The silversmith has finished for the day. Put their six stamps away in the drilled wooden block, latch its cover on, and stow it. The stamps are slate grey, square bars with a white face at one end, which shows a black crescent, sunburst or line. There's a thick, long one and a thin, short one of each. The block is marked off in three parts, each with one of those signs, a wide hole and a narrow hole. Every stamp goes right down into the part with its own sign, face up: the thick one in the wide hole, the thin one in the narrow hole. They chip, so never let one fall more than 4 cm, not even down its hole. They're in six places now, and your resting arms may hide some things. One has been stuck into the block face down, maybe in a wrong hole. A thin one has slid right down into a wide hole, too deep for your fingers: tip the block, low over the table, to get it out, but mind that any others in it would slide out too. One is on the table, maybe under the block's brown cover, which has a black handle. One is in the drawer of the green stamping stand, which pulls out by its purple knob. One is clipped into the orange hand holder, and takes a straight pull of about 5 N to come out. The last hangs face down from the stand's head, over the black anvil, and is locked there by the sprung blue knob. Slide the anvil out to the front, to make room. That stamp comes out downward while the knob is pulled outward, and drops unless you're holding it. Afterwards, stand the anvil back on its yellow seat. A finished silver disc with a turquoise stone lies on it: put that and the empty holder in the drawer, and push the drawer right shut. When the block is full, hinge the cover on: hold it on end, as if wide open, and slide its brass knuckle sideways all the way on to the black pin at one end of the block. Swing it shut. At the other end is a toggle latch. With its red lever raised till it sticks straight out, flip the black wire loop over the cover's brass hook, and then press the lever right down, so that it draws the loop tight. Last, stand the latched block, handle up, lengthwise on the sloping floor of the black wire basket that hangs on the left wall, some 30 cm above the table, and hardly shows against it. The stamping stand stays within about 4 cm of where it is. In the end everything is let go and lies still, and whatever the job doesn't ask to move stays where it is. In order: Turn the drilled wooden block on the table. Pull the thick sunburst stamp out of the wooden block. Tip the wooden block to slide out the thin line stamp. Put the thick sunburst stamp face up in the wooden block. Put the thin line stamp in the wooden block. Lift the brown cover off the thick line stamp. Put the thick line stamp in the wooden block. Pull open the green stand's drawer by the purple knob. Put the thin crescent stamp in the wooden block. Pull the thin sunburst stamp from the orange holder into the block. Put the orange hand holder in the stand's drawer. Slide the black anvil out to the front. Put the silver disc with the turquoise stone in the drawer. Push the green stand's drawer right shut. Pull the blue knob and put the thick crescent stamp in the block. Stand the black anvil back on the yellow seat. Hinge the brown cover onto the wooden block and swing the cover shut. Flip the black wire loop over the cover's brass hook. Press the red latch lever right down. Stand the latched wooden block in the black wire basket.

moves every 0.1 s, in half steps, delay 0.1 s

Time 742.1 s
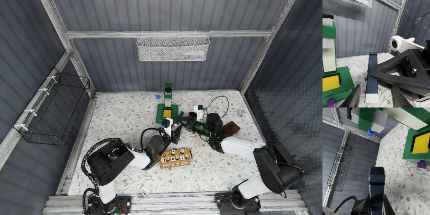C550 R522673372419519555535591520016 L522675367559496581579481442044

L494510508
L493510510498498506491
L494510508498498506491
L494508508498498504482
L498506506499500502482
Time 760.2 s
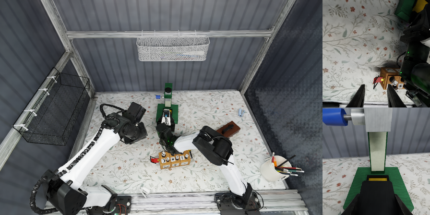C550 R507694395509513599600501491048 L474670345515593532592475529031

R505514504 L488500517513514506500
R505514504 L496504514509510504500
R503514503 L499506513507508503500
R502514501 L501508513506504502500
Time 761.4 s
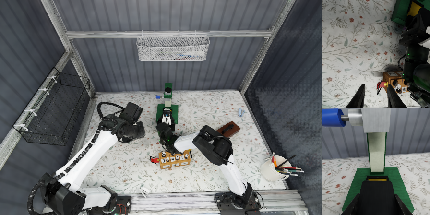C550 R508694396509513599600502491048 L472670348515591538595476520031

R503512499
R503510499
R503510499
R503508499
R503508499
R503508499
R503508499
R503508499
R503508499
R503508499
R503508499
R503508499
R501510507496500494490
R501512518494498493490
R503512528494498493490
R503512534496498494490
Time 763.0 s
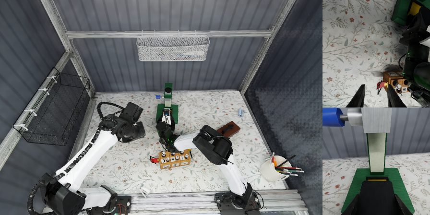C550 R508694397509514599600501490048 L472670348515591538595476520031

R503512543496496494490
R503512549496496494490
R501512538496496494490
R500512535496496494490
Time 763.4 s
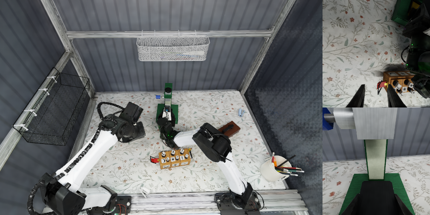C550 R509694403510514598599501490048 L472670348515591538595476520031

R499512528496496494490
R498512530496496494490
R499512522496496494490
R499512517496496494490
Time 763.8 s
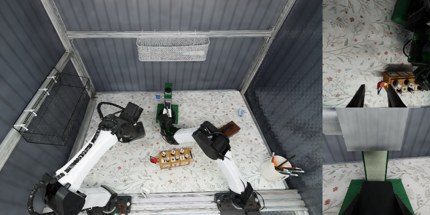C550 R509694409510514599599501490048 L472670348515591538595476521031

R498512514496496494490
R497512516496496494490
R498512521496496494490
R498514514497496497490
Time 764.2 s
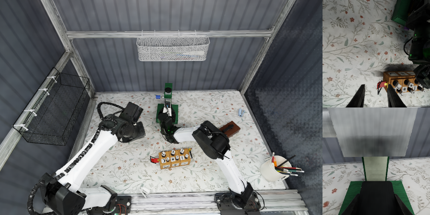C550 R509693410510514598599501490048 L472670348515591538595476521031

R500516511499496497490
R500518511
R500518511
R500518511
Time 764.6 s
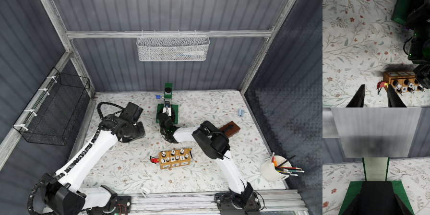C550 R509693411511514598599500489048 L472670348515591538595476521031

R500518511
R500518511
R500518511
R500518511
R500518511499494497490
R500518511499494497490
R500518511499494497490
R500516511497494497490
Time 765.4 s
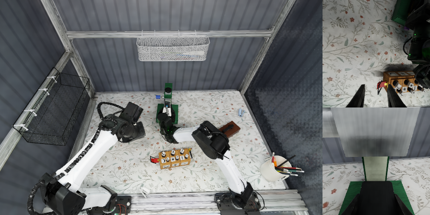C550 R509693410511514598599500488048 L472670348515591538595476521031

R500516511497494497490
R500518511497494497490
R496510505499496497490 L511510494504518502506
R493504497500498500490 L523520488506534502506
R493504497500498500523 L533524484510546502508
R494504499498496499523 L543514486516554498505
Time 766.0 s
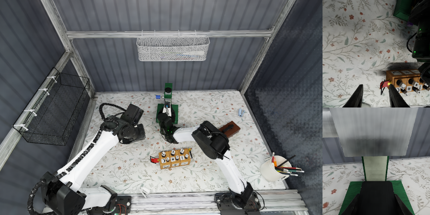C550 R509694410511514598599500488050 L472674346514593535597479515038

R494494499500498500517 L546506489519558495508
R486452496510496507500 L547504492519558495506
R476422465516496513500 L547506492519556495508
R471412437518498514500 L547504492519556495506
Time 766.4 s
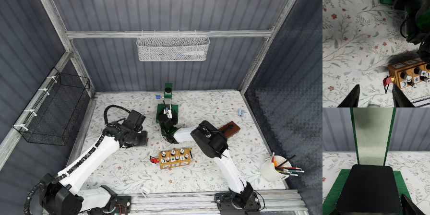C550 R512703411512521597599493489070 L477679343521592533598481490048

R473408427518498514500 L539498495518546495500
R495408426512496512500 L538496497518544495506
R525404437508494512500 L539496495516546494505
R537400449508494517500 L538498493516542494500
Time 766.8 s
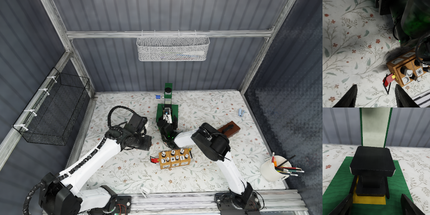C550 R512705401511525596599489492070 L480683342527591532594483470056

R544398464505490518500 L538498493514542493505
R550404476503486519500 L538498493514540493505
R558414477498482514500 L538498493516542494500
R533416484504484515500 L533496495514534493500
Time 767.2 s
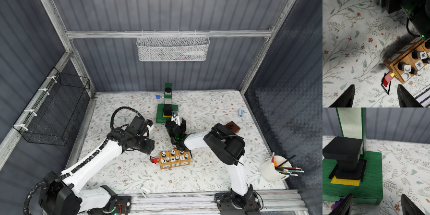C550 R525702394509534594599487495070 L483685340532590529587484453061

R527418483503482514507 L531496494512534492506
R529424482501478513507 L533496495512534492506
R545426476496476509500 L536500492514538493500
R532422488504480511500 L533498495512532492500
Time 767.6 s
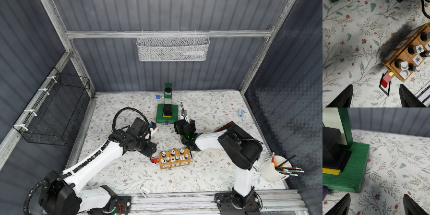C550 R536702390504544590599488501077 L486687339536589527580486441067

R527424488505478509500 L534500493511534494505
R529432484501474507500 L535500495511534494505
R544434478497472503500 L536506492511538494500
R531426489505478504500 L532504492509532493500
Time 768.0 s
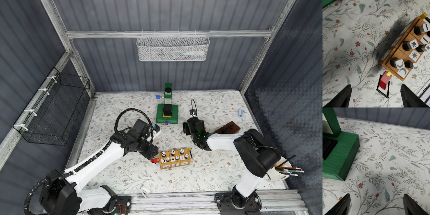C550 R545702387500552585599488507077 L488689338539589525572488432072

R524428489505476504506 L532504492509534493506
R529438484501472503506 L534502491509536493506
R544442478497470501500 L537506490509540493500
R533436488506476501500 L533504490509532495500
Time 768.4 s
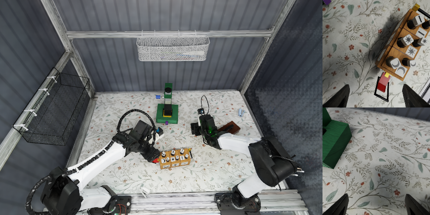C550 R556701384495561579598490514082 L490691337541588522563490423077

R527434488506472501500 L533504490509534493505
R528436486503468499500 L535504489509534493505
R545432482499468497500 L536508487509538493500
R533426495508472497500 L533504490508532492500
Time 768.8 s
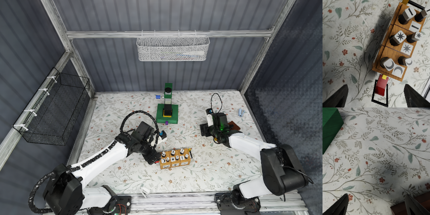C550 R570701379491571569597492521082 L493694335543588517550492414082

R525424498508468497506 L533504490509534493506
R530426500508466497506 L535504489509536493506
R548426499506466496500 L537508485509540493500
R534426506513470495500 L532504488508532492500
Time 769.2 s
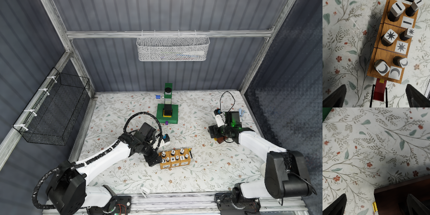C550 R579701375487579560596495527088 L495696334545588514540495408087

R531432505512466492500 L532504488508532492505
R532442503510464491500 L532504488508534492505
R540444504509466493500 L534506486508536492500
R541452507510468491500 L532504488506532492500
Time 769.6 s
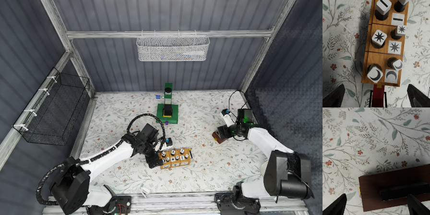C550 R591699371483584551594498534088 L498699332546588509525497403092

R515456511514470493500 L528498490506524492500
R507460518515472491505 L523494492504518491500
R506462527517474492505 L520490494503514493500
R512462533519478491500 L518490495501510492500
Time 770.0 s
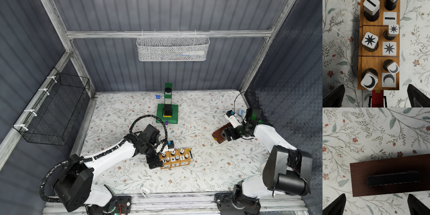C550 R597700367479588544591502541091 L499700332546588507517499401092

R514460534519480491500 L518490495501508492500
R509458534522480490500 L517490496501508492500
R508456536522482490500 L515490496501506492500
R508458536524482491500 L512492498501504494500
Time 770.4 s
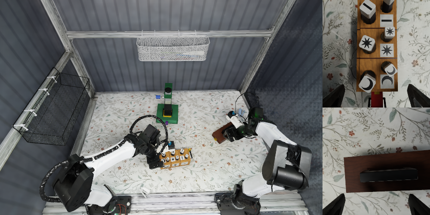C550 R600702367478589539590503544092 L500700331548588506514499401092

R510458537521482492500 L506494501
R507458538523484492500 L504496502
R502454540526484491500
R497452538526486491500
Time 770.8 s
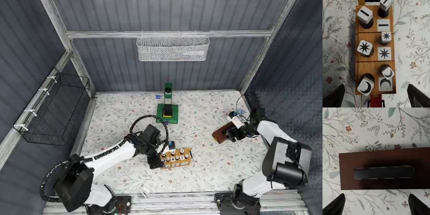C550 R602703367477590537589504546092 L501699331550587505513499401092

R495452537526486491500
R496452540526488491500
R496450540527488492500
R497454538525490493500
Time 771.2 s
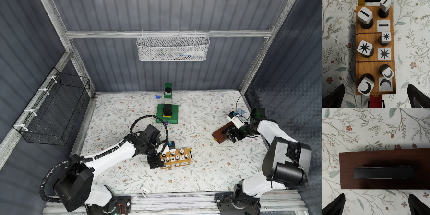C550 R602703367477590537588503548092 L502699331550587505513499401092

R499462528520492494500
R498472519515496496500
R496484509508498497500
R497496503
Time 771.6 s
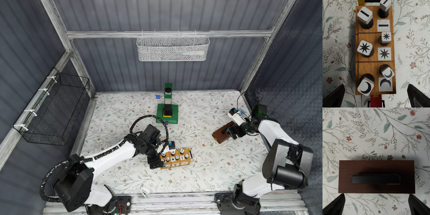C550 R602698371478586545586496550092 L502699331550587505513499401092

hold
R501504498
R501504498
R501504498
R501504498
R502504496
R501504498
R502504496
R501504498
R495518507
R489528515
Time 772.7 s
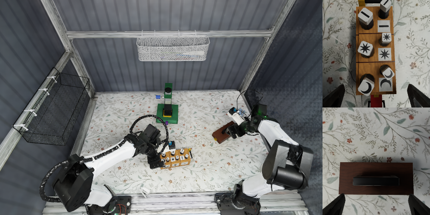C550 R602697372478586546586495551092 L502699331550586505513499401092

R487538520497498501500
R488544517
R495538511
R497532507
